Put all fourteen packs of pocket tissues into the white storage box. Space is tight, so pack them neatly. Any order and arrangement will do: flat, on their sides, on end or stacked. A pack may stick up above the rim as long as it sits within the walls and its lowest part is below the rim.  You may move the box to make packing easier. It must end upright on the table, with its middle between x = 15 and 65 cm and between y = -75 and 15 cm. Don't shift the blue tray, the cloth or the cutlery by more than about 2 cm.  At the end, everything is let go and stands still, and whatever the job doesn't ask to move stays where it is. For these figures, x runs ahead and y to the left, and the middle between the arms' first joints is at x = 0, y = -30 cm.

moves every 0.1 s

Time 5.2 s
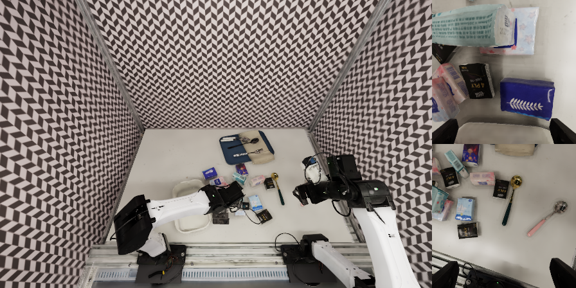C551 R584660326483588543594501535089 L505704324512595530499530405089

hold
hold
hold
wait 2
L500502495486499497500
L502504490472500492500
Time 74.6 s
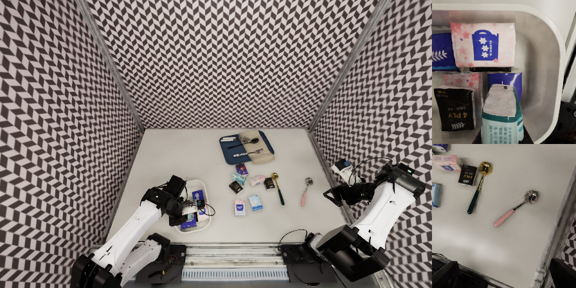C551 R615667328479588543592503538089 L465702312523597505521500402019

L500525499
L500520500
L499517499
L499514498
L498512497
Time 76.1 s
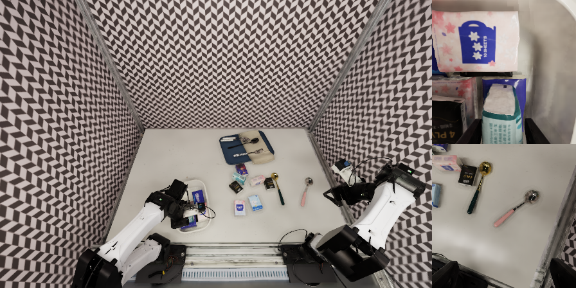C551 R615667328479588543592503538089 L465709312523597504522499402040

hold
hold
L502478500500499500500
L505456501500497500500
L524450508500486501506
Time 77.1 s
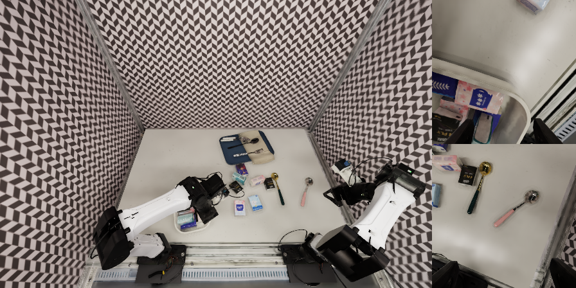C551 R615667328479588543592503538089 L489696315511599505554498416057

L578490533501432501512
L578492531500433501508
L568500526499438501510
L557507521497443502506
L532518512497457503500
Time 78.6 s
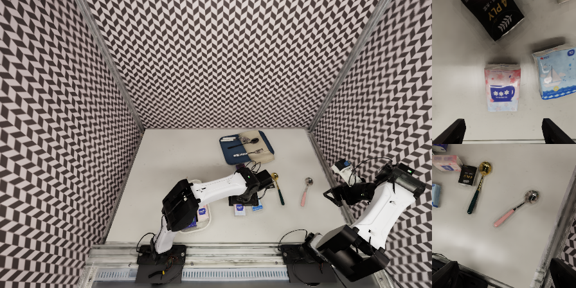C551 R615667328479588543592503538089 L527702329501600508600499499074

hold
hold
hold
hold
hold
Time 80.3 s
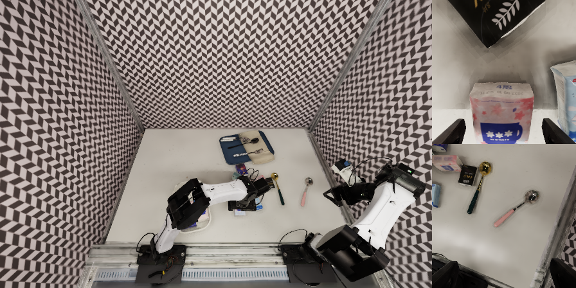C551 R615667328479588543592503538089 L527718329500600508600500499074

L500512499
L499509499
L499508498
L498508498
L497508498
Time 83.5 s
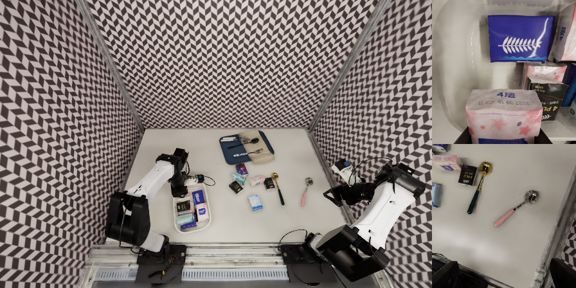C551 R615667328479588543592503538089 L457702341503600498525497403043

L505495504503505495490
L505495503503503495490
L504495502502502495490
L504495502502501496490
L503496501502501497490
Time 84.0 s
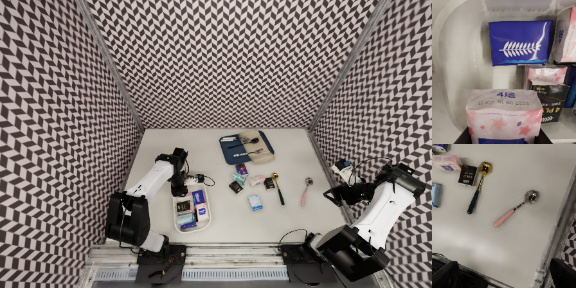C551 R615667328479588543592503538089 L458702341506600499522498402043

L502496501
L501498500
hold
hold
hold
L498514499499499501490
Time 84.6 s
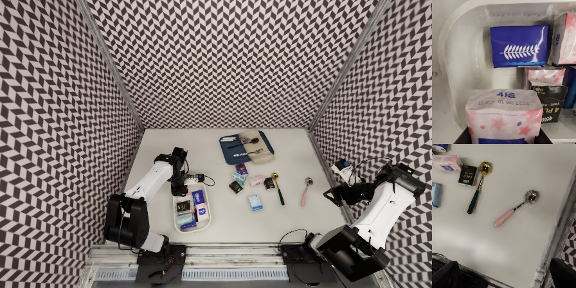C551 R615667328479588543592503538089 L458701342508600501521499402043

L497527498499499502490
L497534499
L498534502
L499531506
L499529506
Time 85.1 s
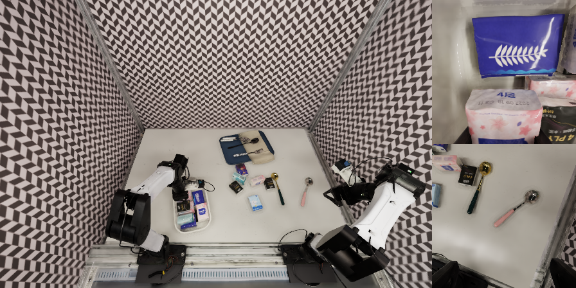C551 R615667328479588543592503538089 L458711340508600499521498402043

L499526506
L498523506
L498519505
L498516504
L498512502
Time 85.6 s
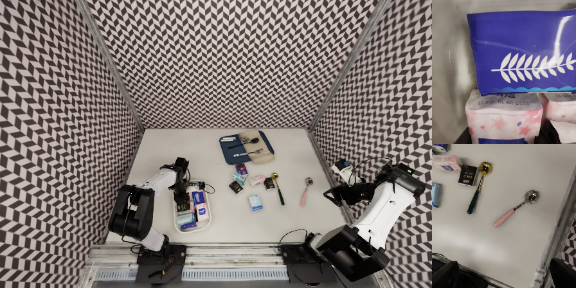C551 R615667328479588543592503538089 L458719341508600501521500402043

L498509501
L497507500
L497507499498499502490
L497507498498500503490
L497507497498500503490
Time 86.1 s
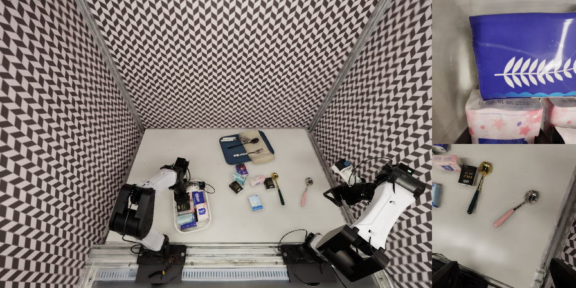C551 R615667328479588543592503538089 L458719342508600502521500402043

L497506498498499502514
L498504499499499502514
L498502500500500502511
hold
hold
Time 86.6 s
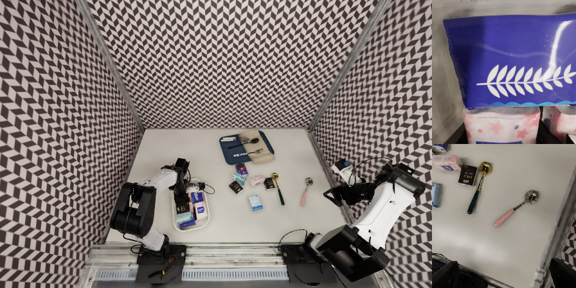C551 R615667328479588543592503538089 L458721341507600501521499402057

hold
L501470500
L503439500
L517424503500497497500
L530422504502495495500
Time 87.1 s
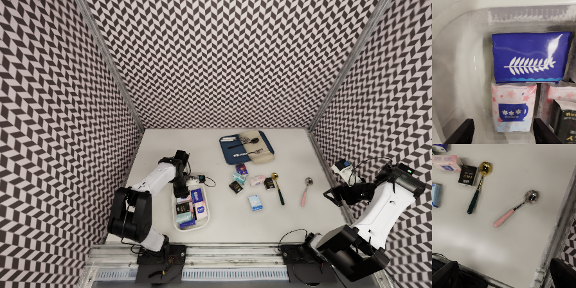C551 R615667328479588543592503538089 L458709345506600504522502403057

L553447498499490492508
L570467497496486489508
L585481502497482486511
L592488510499479485507
L596490517502477483509
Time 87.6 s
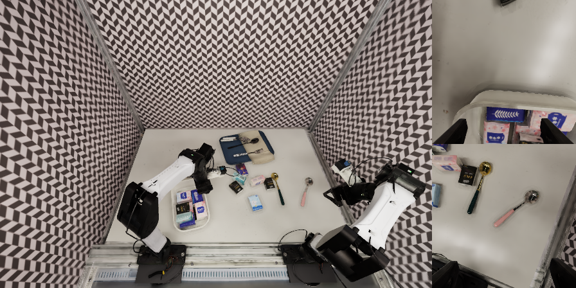C551 R615667328479588543592503538089 L488696347514599506534501406072

L599489523505476482506
L595492526507476482508
L590495526508478483506
L565506522507482486500
L545514520506486489500
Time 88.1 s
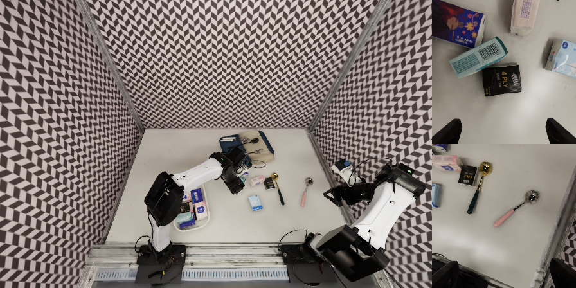C551 R615667328479588543592503538089 L519700352526596514552499414082

L524507516505490492500
L513501512505494494500
L508496509504497496500
L506494507503498497500
L505493506503499497500
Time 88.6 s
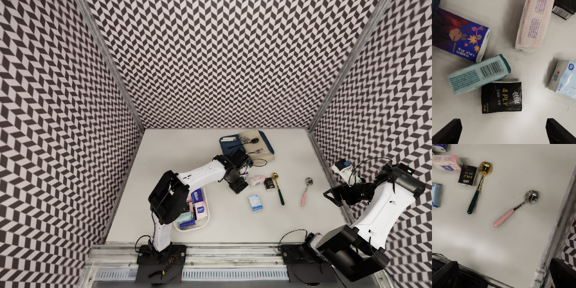C551 R615667328479588543592503538089 L524703355528594519559499419082

L505493505503500497500
L505494505503500498500
L503494503
L502495502
L502496501
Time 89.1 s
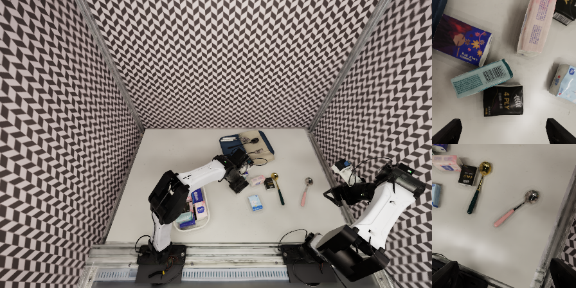C551 R615667328479588543592503538089 L524703356529593521559499419082

L502496501
L502496501
L502496500
L502496501
L501497500
L501497500
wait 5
L499505499
L499511500
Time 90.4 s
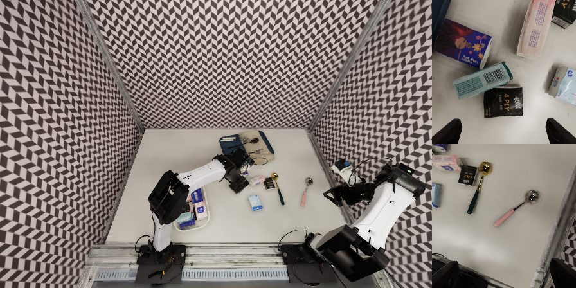C551 R615667328479588543592503538089 L525702356530593522559500419082

L499517499
L498523498
L497523498
L498520498
L498520499
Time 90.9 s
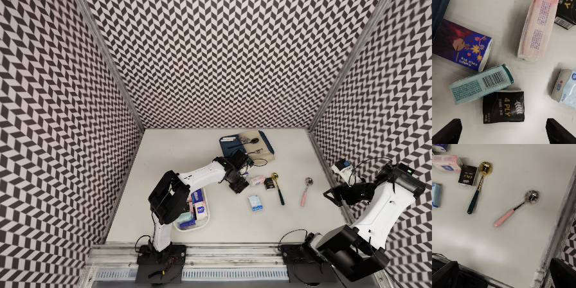C551 R615667328479588543592503538089 L526704357532592523559500419082

L497524498
L496527497
L496528497
L496530497497501502500
L496531497497500502500
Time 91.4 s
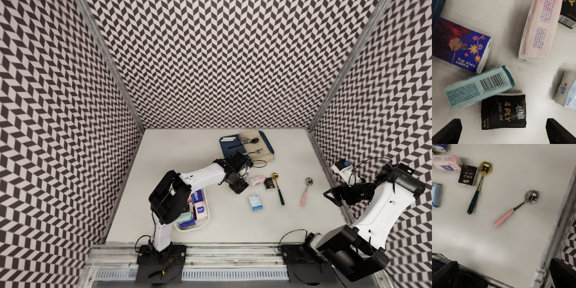C551 R615667328479588543592503538089 L526708357533591524559500419082

L496532497497500502500
L496531497497500502500
L496530497497500502500
L495530497497500502500
L495530497497500503500
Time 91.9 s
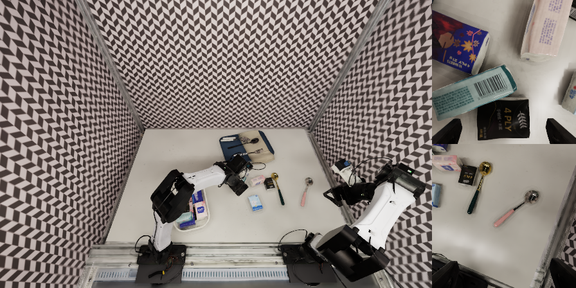C551 R615667328479588543592503538089 L526712357533591524559500419082

L495531497497500503500
L495529497497500503500
L494527496497500503500
L494524496497500502500
L494522496497500502500
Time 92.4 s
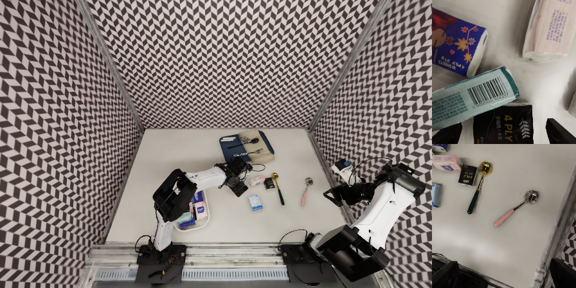C551 R615667328479588543592503538089 L526715357533591524559500419082

L494521495497500503500
L493520495497500503500
L493520495496500503500
L493518495497500503500
L496511497498501502461
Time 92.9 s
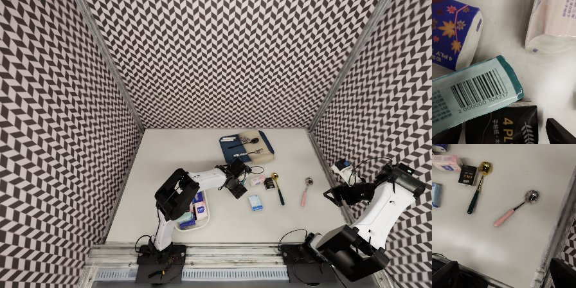C551 R615667328479588543592503538089 L525720356531593522559500419073

L499503499499501500461
L500499501500500500479
L501499501500501500491
L501499500500501500491
L501499501500500500491
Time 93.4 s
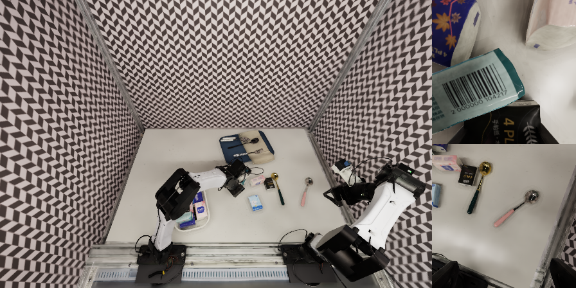C551 R615667328479588543592503538089 L525721355530593522559500419052

L501468500
L500438500
L497414500501501499490
L492400498
L477406491500504499490
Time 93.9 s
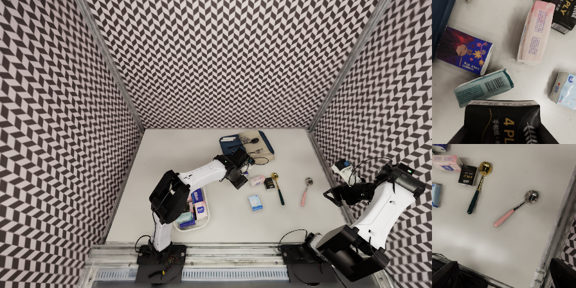C551 R615667328479588543592503538089 L526698358533591524558501418052

L464421485498507502490
L443446477496511504490
L430462472496515504490
L419476467496519503490
L415487465497523502490
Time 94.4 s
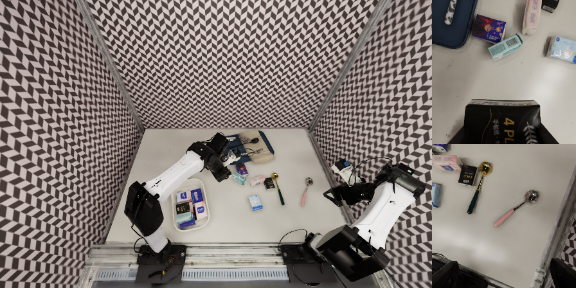C551 R615667328479588543592503538089 L503680354533592520548501413052

L418507464497525501490
L424521464498527500490
L446541469498524499490
L466552476500521497490
L489547486502516496490
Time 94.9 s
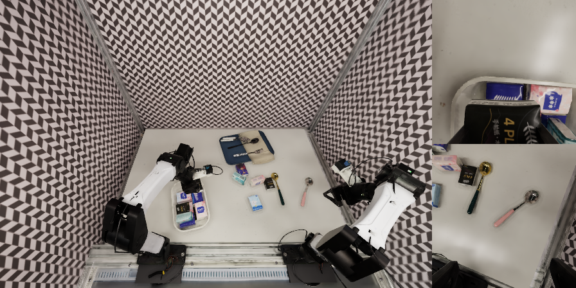C551 R615667328479588543592503538089 L475693344532595507532496405052

L502535495504511495490
L508513504507507494490
L507503506505504495490
L505499503503502496490
L504498499501501496490
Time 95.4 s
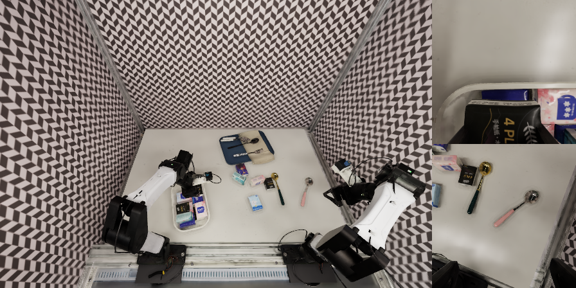C551 R615667328479588543592503538089 L475702343534594508522500402052

L503499497499500497490
L502499495498500497490
L502499495
L501499496
L500499497
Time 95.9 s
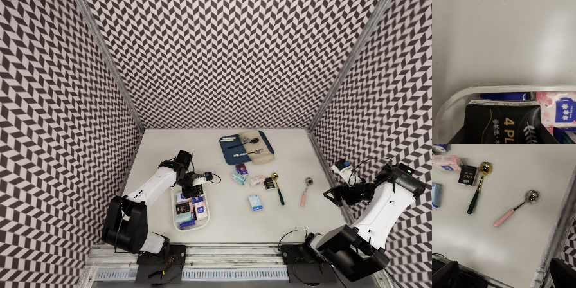C551 R615667328479588543592503538089 L476702343537593507522499402052

L500498498
L499499499
L500499499
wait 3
L498507499
L496515498
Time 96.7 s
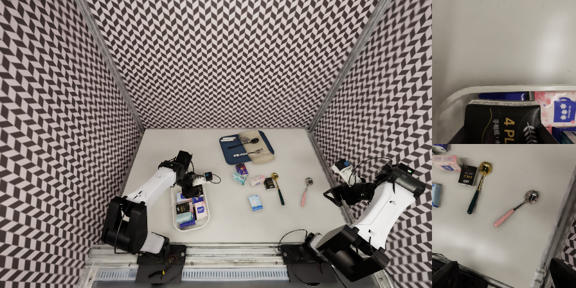C551 R615667328479588543592503538089 L476703342537593506522498402052

L497522499
L499523504
L502521508504500500490
L502521509503500500490
L502517509
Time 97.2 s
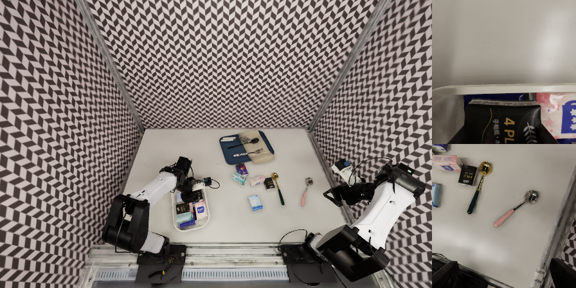C551 R615667328479588543592503538089 L475710340537593506522497403052

L502514509
L501510508
L501508506
L500507505
L500506504
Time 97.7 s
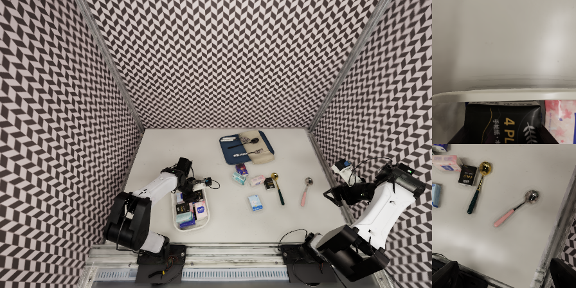C551 R615667328479588543592503538089 L475712341537592507522499403052

L500506503
L500506503
L500506503500500501517
L500505503500500501517
L500503502501500501512
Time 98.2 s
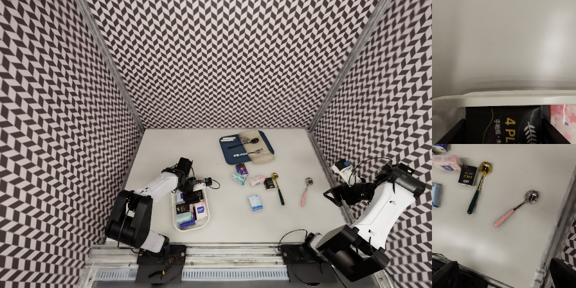C551 R615667328479588543592503538089 L475713342537592507522498403067

hold
hold
hold
L498473500
L499445500
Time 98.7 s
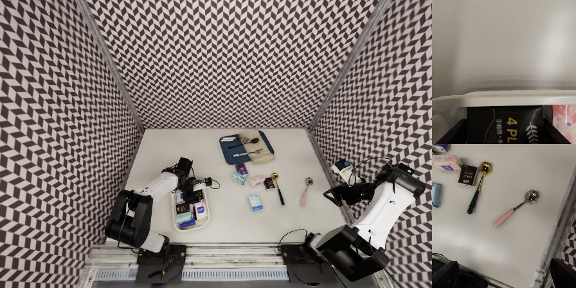C551 R615667328479588543592503538089 L475712342537593507522498403067

L513435505
L525438506
L549466504497497501500
L566486505494494502500
L578497513494492502494
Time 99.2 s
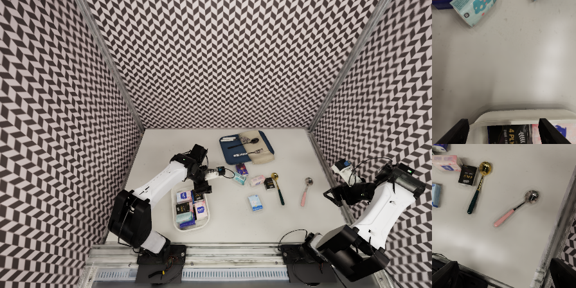C551 R615667328479588543592503538089 L493695346537593508519500402066

L582497522497489501494
L583492529500487499494
L585490531502487498500
L586490530502488498500
L585492528501488499500
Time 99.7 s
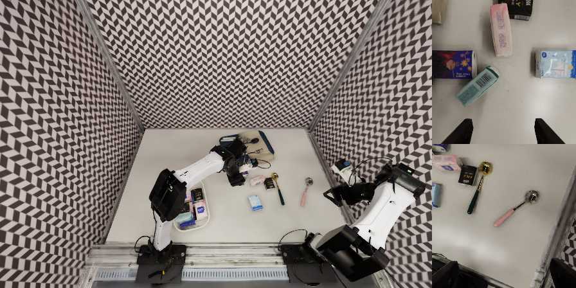C551 R615667328479588543592503538089 L530694356537592510526500403060

L577499523500489500495
L568506519499490502495
L543519511498492503500
L523528506497493504500
L502523499497495504500
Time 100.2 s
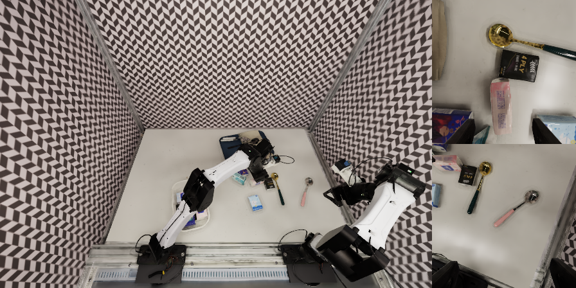C551 R615667328479588543592503538089 L553701363536593511533499405055

L500508502499496502500
L501499503
L502497503
L502497503
L502497502
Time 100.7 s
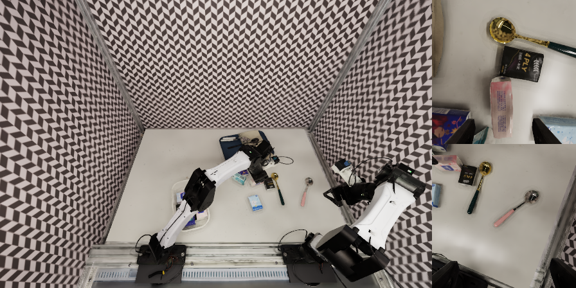C551 R615667328479588543592503538089 L553702363535593511535499406055

L502497502
L501499501
hold
L500502499
L500502499
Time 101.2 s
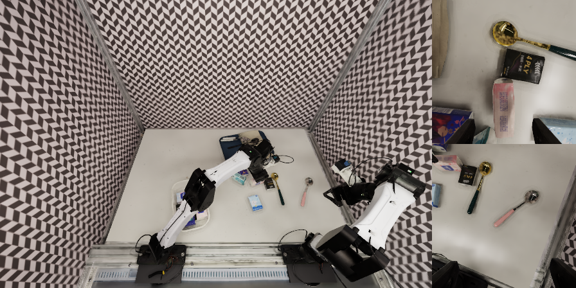C551 R615667328479588543592503538089 L553701364535593513536499407055

L501502499
hold
hold
hold
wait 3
L499510500
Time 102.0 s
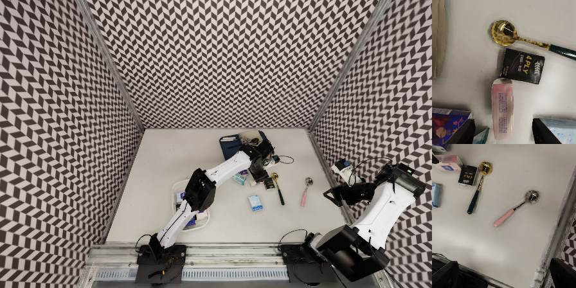C551 R615667328479588543592503538089 L553702363535593512535499407055

L498522500
L498531500
L500529501
L504519505503499496500
L505514506503499495500
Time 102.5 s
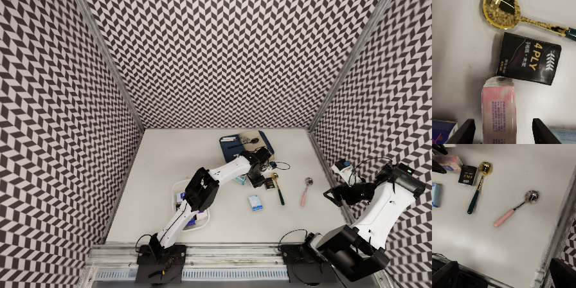C551 R615667328479588543592503538089 L552713362532594510536498407055

L504510506503499496500
L504506505503499496500
L503502505503500497500
L501502503
L500499503
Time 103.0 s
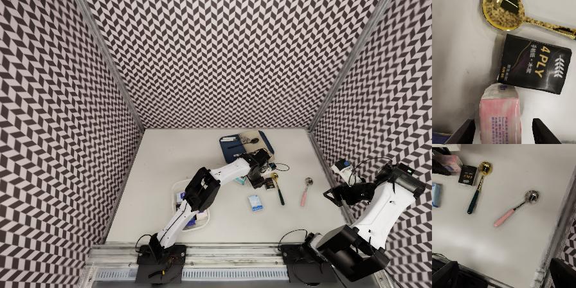C551 R615667328479588543592503538089 L553717363534593512536499407055

L499500502
L499500501
L498500501
L499498502
L499496502
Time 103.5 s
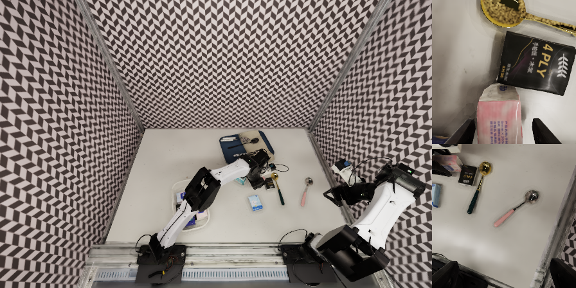C551 R615667328479588543592503538089 L553718363534593512536499407055

L500494502
L500495502
L500494501500500499460
L501493501501500499460
L501493501501500499474
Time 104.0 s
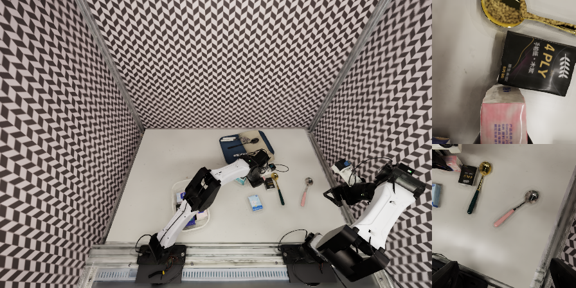C551 R615667328479588543592503538089 L553719363534593512536499407018

L501494501501500499493
L500494501500500499493
L500495501500500499493
L500468500
L499441499
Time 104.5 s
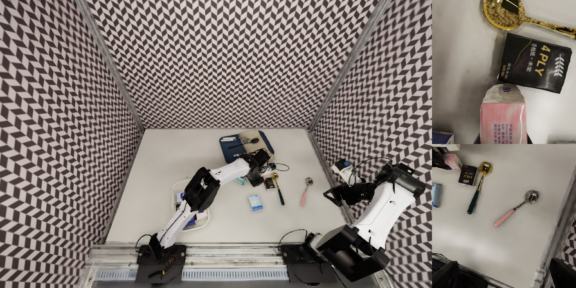C551 R615667328479588543592503538089 L553714363535593513536499407017

L494424496500496500490
L485422491500492500490
L461443477497482503490
L445463470495473505490
L432484462494464505490
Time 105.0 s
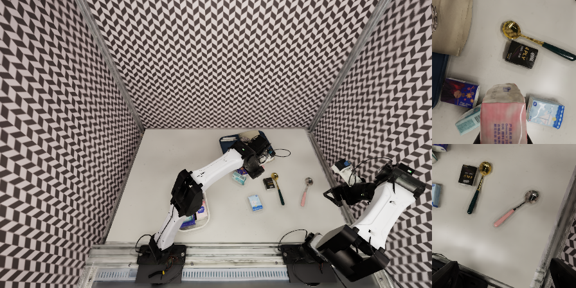C551 R615667328479588543592503538089 L546687360536591519547500412017

L430494462496458503490
L430503463498454501490
L432505468501451499490
L432505470502449499490
L430505471503448499490
